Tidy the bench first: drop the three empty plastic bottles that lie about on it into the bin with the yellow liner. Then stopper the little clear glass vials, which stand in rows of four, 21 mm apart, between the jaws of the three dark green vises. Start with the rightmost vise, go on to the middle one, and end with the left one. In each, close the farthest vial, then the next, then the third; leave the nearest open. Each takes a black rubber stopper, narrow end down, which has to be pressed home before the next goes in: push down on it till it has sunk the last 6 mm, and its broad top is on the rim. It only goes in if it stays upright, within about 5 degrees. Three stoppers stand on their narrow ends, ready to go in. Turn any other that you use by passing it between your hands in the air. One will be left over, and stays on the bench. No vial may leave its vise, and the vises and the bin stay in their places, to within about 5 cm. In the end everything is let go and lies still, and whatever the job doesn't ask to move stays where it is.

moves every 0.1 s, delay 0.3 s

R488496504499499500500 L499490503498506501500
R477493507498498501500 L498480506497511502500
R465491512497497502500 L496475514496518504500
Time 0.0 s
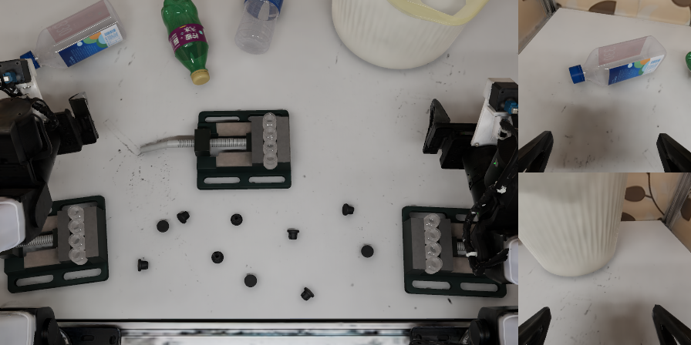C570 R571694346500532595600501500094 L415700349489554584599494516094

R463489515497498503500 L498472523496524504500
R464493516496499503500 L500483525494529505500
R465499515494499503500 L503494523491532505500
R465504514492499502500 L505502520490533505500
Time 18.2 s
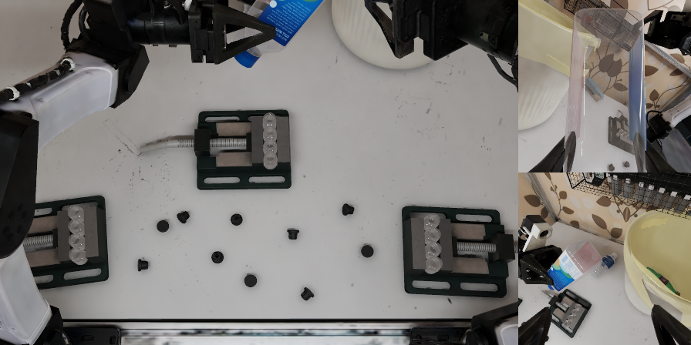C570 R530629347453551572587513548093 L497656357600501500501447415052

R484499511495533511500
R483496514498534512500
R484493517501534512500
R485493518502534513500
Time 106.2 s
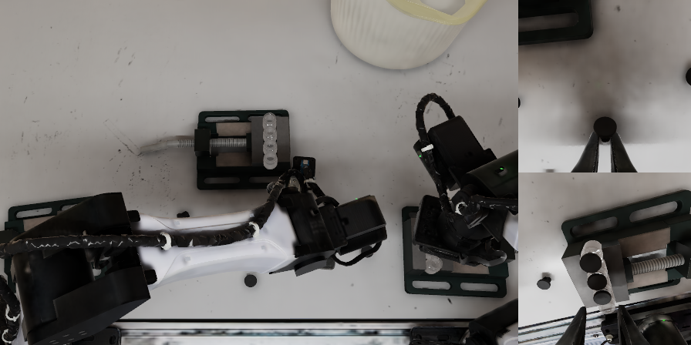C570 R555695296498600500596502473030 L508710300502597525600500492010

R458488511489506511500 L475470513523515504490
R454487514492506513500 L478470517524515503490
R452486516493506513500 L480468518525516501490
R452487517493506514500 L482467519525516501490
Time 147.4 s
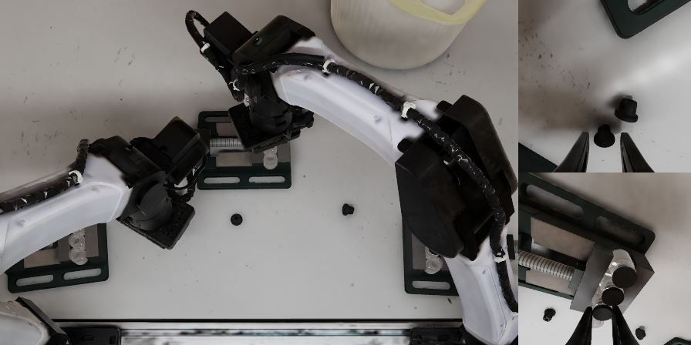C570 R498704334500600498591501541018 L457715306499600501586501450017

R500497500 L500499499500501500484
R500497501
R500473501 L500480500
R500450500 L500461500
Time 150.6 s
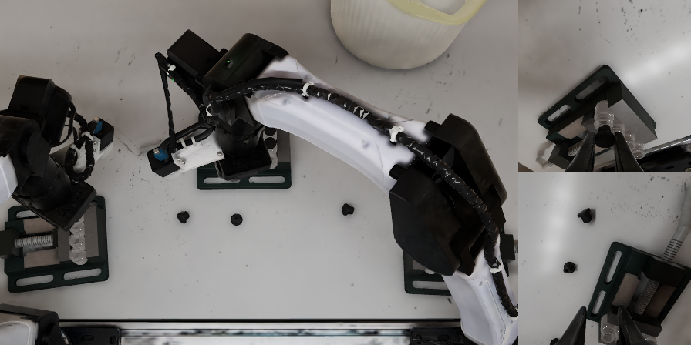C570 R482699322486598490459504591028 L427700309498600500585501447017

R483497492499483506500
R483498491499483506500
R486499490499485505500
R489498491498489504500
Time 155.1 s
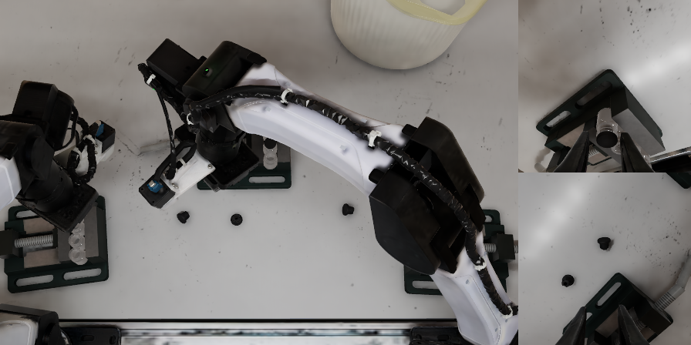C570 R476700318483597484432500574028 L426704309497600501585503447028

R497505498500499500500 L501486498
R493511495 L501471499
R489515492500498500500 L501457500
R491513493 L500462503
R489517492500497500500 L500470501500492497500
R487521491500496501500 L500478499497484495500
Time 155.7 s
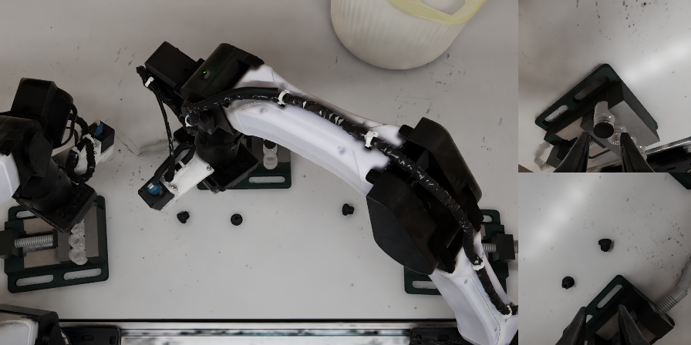C570 R474702317483597483431501573028 L427699309498600498585501447028

R484527488500496500500 L501480503497478494500
R482530485500495500500 L502483507496474493500
R488522489500496500500 L504486509496473493500
R494512495 L504488509496472492500
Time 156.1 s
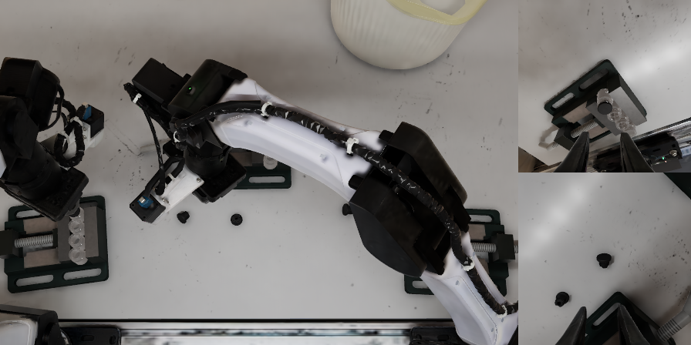C570 R470707314484597483428500570028 L426692310502600496590497457028

R499503501 L505488510497472492500
R501501502 L504487510497472492500
R502501502 L505487511497472492500
R502501501 L505487512496472492500
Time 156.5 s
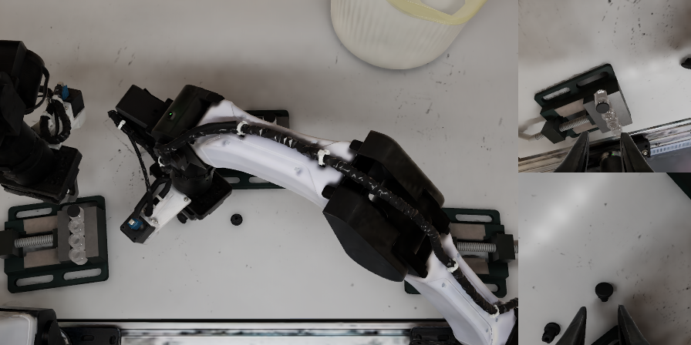C570 R466712311485597482426501567028 L426690312510599492598489482028

R502501500 L505488512496471492500
L505488512496471492500
L505488512496471492500
R500498500 L505487512496471492500
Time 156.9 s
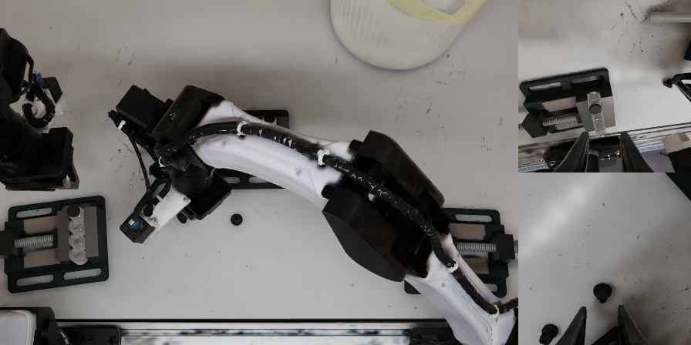C570 R466713311485597482426500567028 L427689315519598490598481509028

R500498500 L505487513496471492500
R500498500 L505487513496471492500
R500498500 L505488513496472492500
R500498500 L505488513496472492500
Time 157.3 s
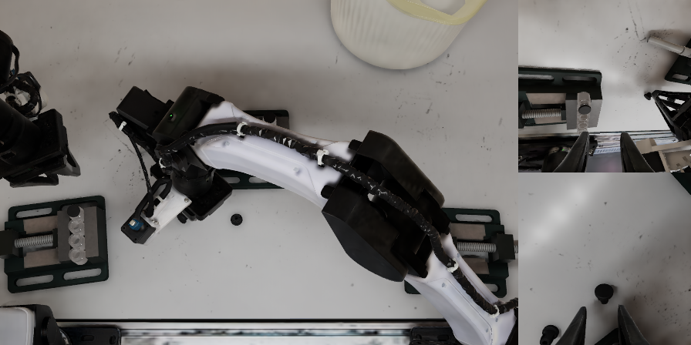C570 R467713311485597482426501567028 L427687317529595492590476536028

R500498500 L505488514496471492500
R500498501 L505487516497471492500
R500498500 L504487518497471492500
R500498500 L504487518497471492500
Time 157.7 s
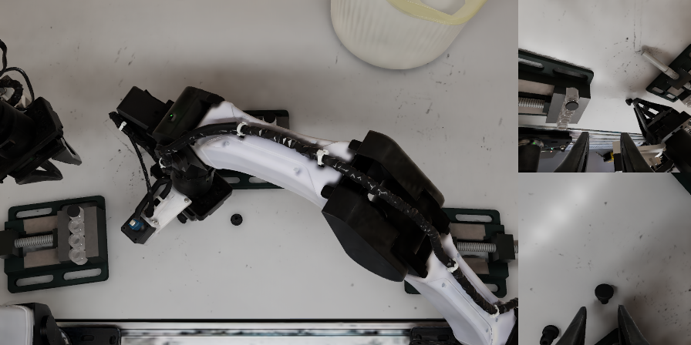C570 R467713311485597482426501567028 L428686319537593494575474561028

R500498501 L504487518497471492500
R499498500 L504487518497471491500
R499498501 L504487518497471491500
R499497501 L503487518498470491500
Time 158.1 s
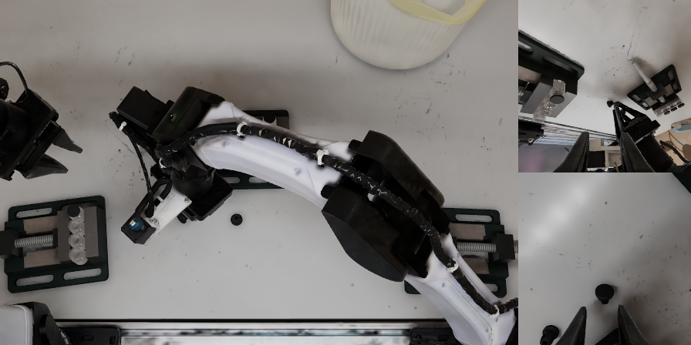C570 R467713311485597482426501567028 L429685322543590500554474580028

R499498501 L504487517497471492500
R499497501 L504487515497471492500
R499498501 L504487513497471491500
R499498501 L503486513498470491500
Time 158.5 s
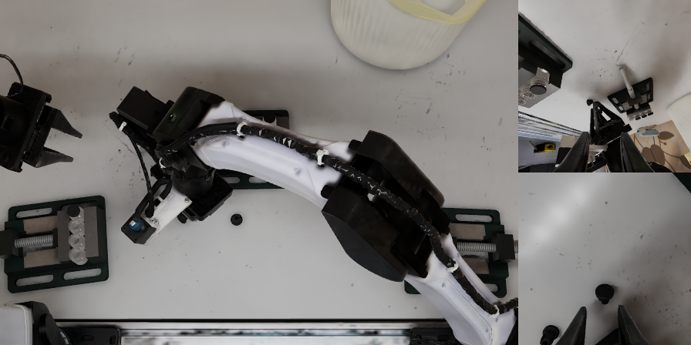C570 R467713311485597482426501567028 L430684325549587507529477593028

R499498501 L503486513498470491500
R499498501 L503486514498471492500
R499498501 L503488511499478493500
R499498501 L503488511500482494500
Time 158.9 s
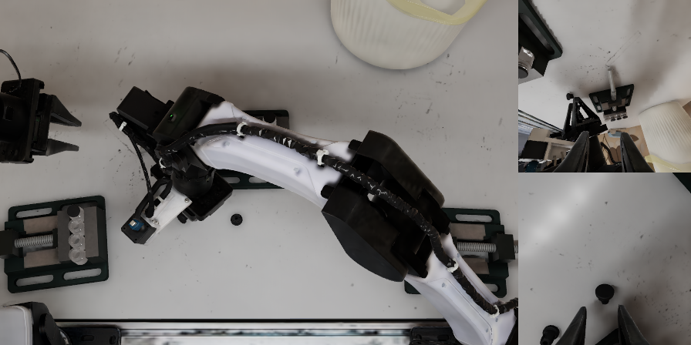C570 R467713311485597482426501567028 L431683328551585516501481598028

R499498501 L504488511500484494500
R499498501 L504487511501484494500
R499498501 L504488509502487495500
R499498501 L504488506503491497500
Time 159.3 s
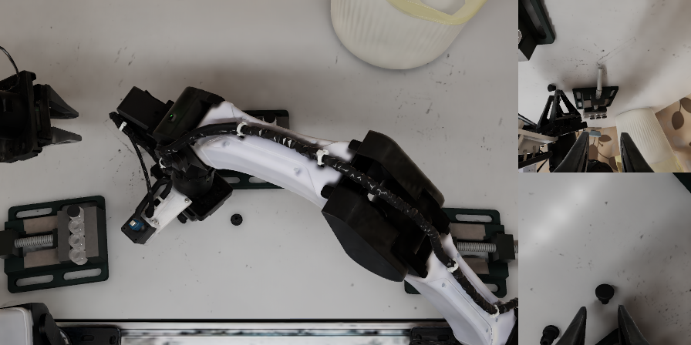C570 R467713311485597482426501567028 L431682331550583523480486597028

R499498501 L504489504503495498500
R499498501 L504490503503498498500
L504491502504499499500
L504490502504500499500
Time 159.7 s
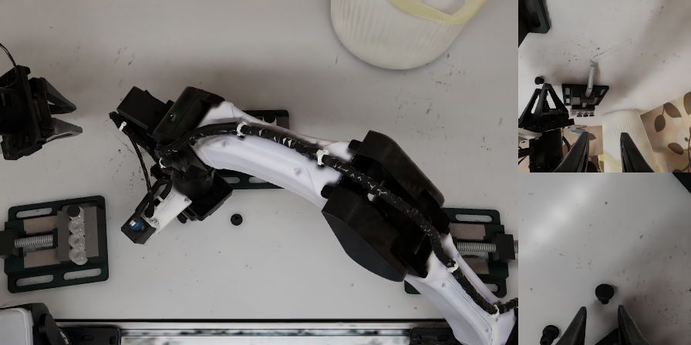C570 R467713311485597482426501567028 L431681332550582527469488594028

L503491502504500499500
L502494501
L501497501
hold
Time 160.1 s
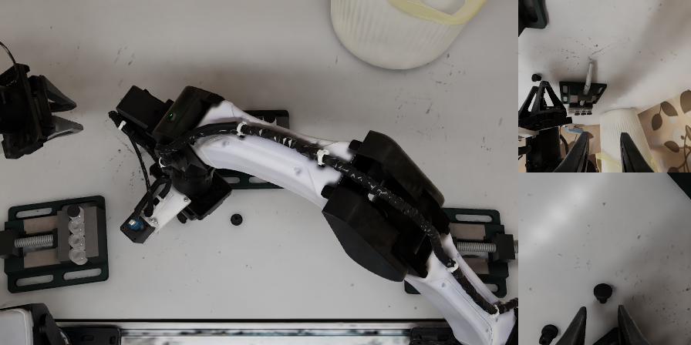C570 R466713311485597482426500567028 L431679333550582529468487594028

hold
hold
R500503500
R500506500
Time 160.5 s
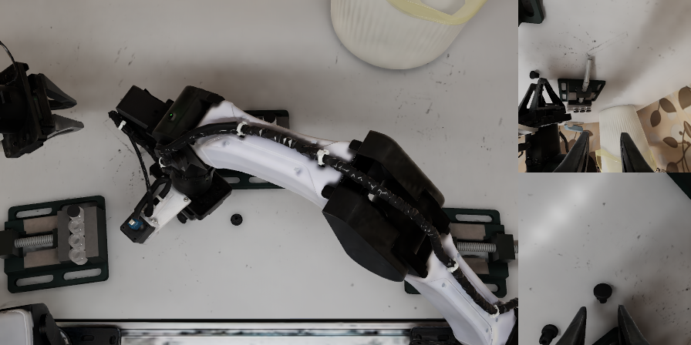C570 R466713311484597483426500567028 L432679333551581530468486594028

R501509501
R502511500
R503514500
R505516499
R505515497
R505514497
R504512497
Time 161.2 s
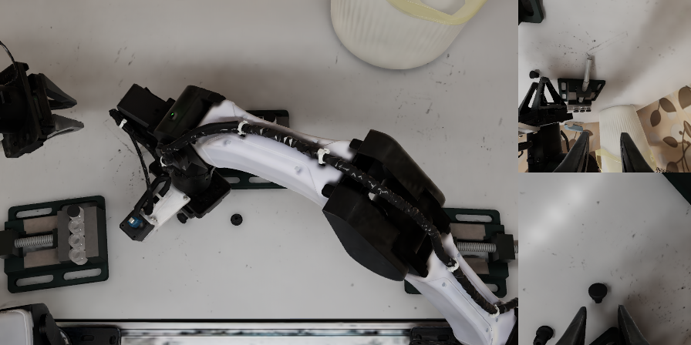C570 R466714312483597484426498567028 L432679333551581530468486594028

R504511497
R505511497
R505511496
R504511496
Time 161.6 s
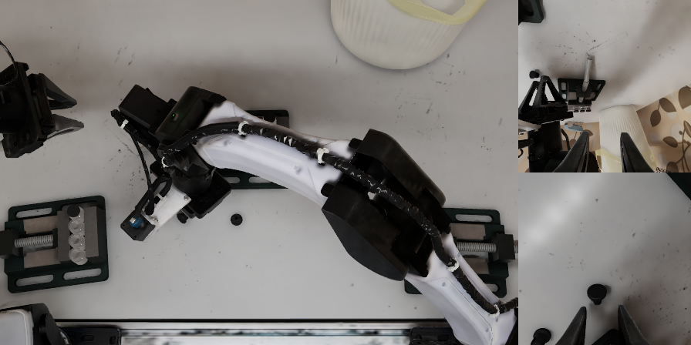C570 R466714312482597484426498567028 L432679333551581530468486594028

R503509497
R501507498
R502506499
R502506498
R502506498
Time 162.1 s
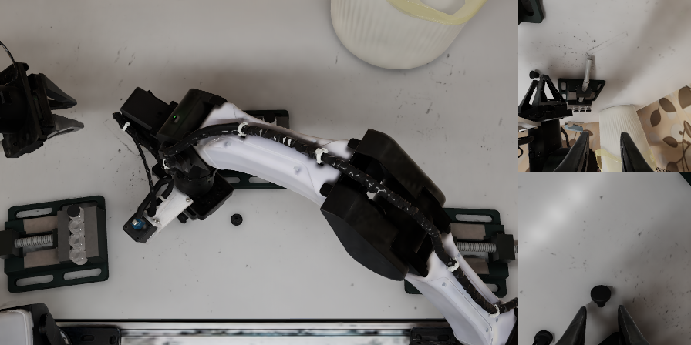C570 R466715311483597483426499567028 L432679333551581530468486594028

R501505499
R501505499
R500504499
R500502499
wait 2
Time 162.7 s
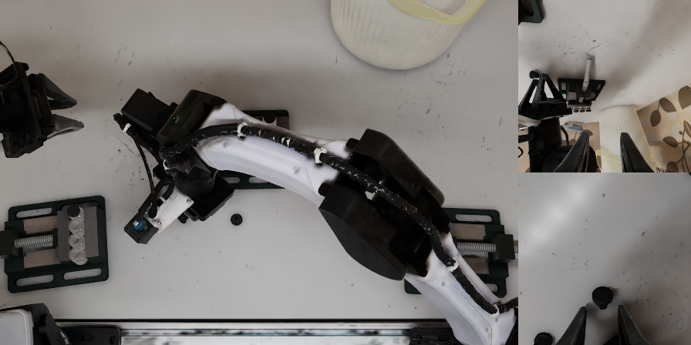C570 R467716311484597483426500567028 L432679333551581530468486594028

hold
R498500499
R497501499
R497501499
R498500500
R498498501
R498499501
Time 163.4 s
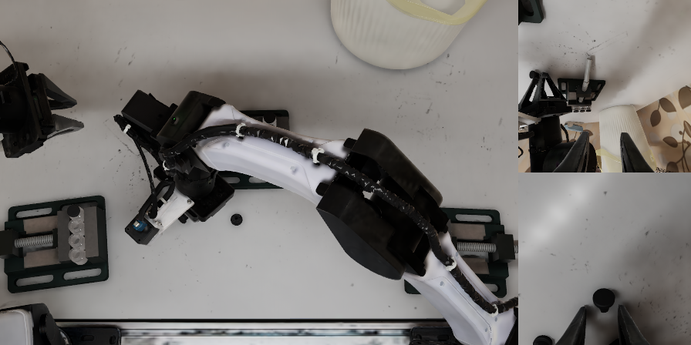C570 R467717311485597482426501567028 L432679333551581530468486594028

R498499501
R498498501
R498499501
R498498501
R498499501
R499499501
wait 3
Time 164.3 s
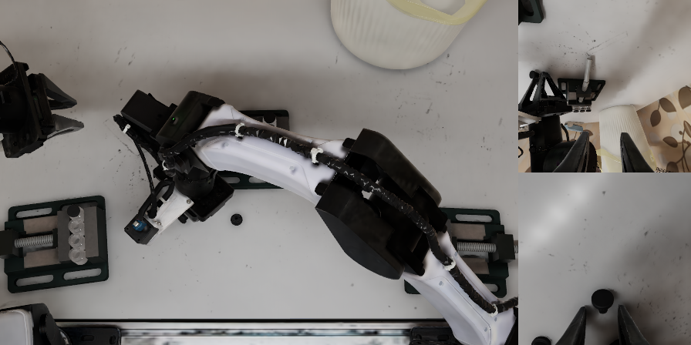C570 R467717311485597482426500567028 L432679333551581530468486594028

R499499499
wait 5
R499499498
R498499498
R499499498
R499499498
R499500498
R499500498
R499500498
hold
hold
hold
hold
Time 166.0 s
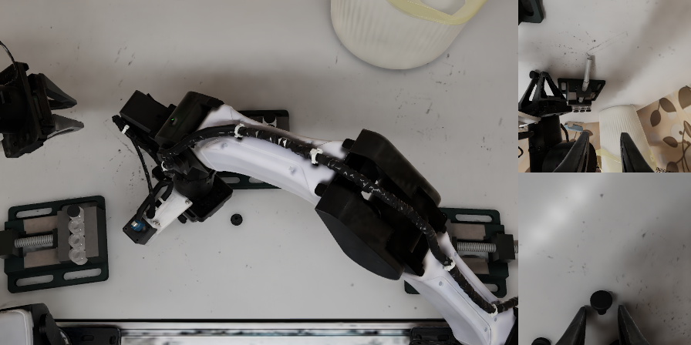C570 R466717311484597482426500567028 L432679333551581530468486594028

hold
R500500500500500500472
R500500500500500500472
R500500500500500500489
R500500500500500500490
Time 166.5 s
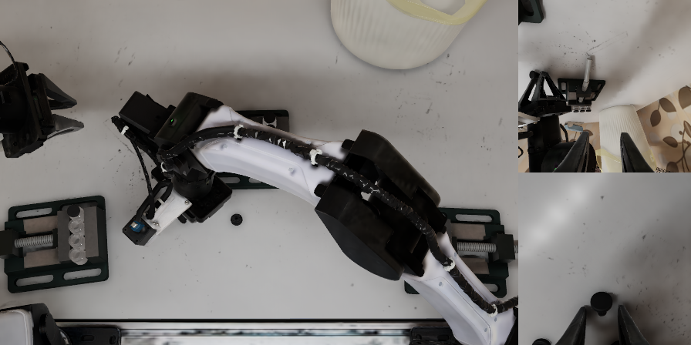C570 R466717311484597482426500567011 L432679333551581530468486594028

R501500500500500500490
R501500500500500500490
R501485500
R501470500
R500462500
R501464500500507505490
R505470498499513508490
R507472499498518512490
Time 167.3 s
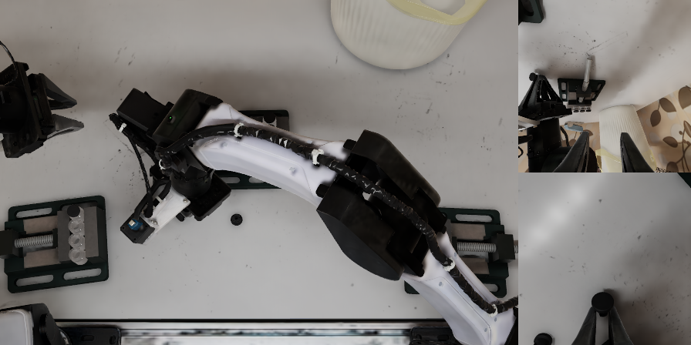C570 R465713312483597483426499567010 L432679333551581530468486594028

R502468504499520517490
R496467508500521520490 L512501495500504500505
R496468512500523521490 L524502490500508500505
R495470513500523522490 L535503485500512500500
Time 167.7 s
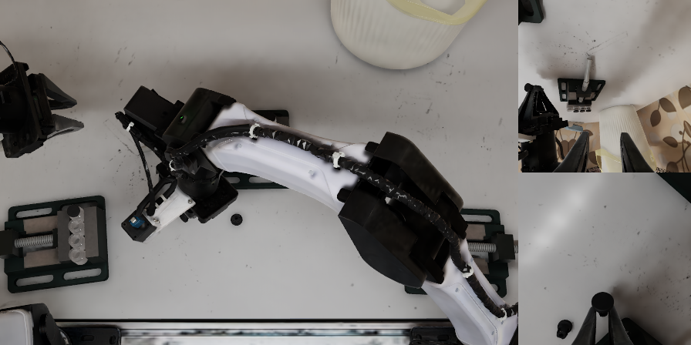C570 R469709309478596484435498576010 L432679333551581530468486594028

R495470513500523522490 L537504483499514500500
R494469513500523523490 L536505484499514500500
R494468514500523523490 L535506484499514500500
R494467515501523523490 L535507483499514500500
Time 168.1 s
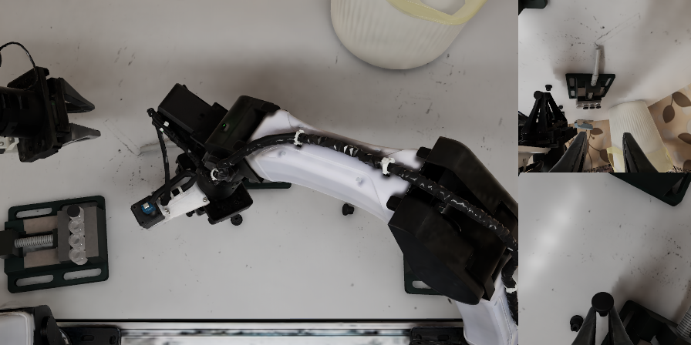C570 R472705310463592490454491588010 L441678329554581524480485597032

R495467516501523524490 L535506484499514500500
R495466516501523524490 L535506485500514500500
R496466517502523524490 L535506486500514500500
R492468517503517519490 L523507491499509501500
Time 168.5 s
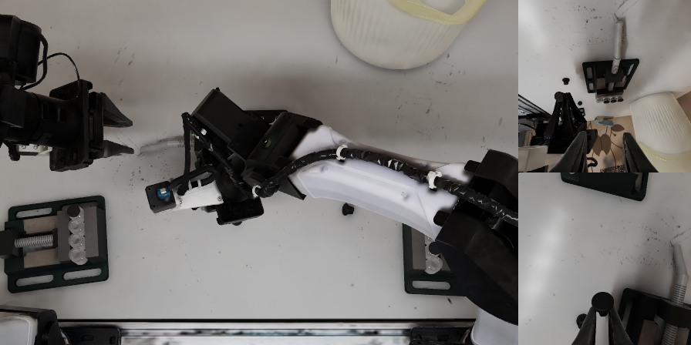C570 R474701311449586499475487596010 L453679324557581514497486599032

R493469518504516518490 L520508493499508501500
R494470519504516517490 L519509495499507501500
R498473516504516516490 L521510495499507501500
R497474516505513514490 L516510497498505501500
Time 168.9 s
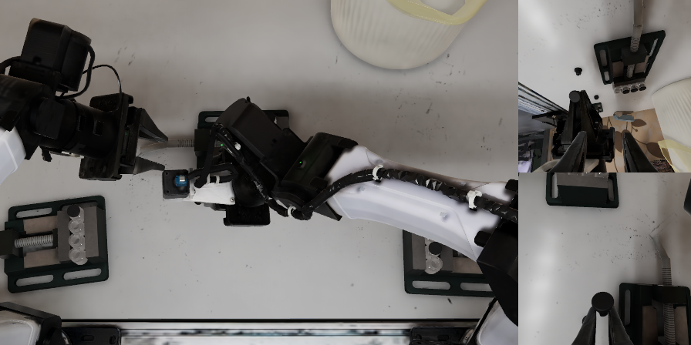C570 R475697312438579507494486599010 L462679319559580506511484598032

R496473517505511513490 L512511500498502501500
R495473516506510513490 L511512501498501501500
R497473515506509512490 L512512500
R496473515506508512490 L512513499498501500500
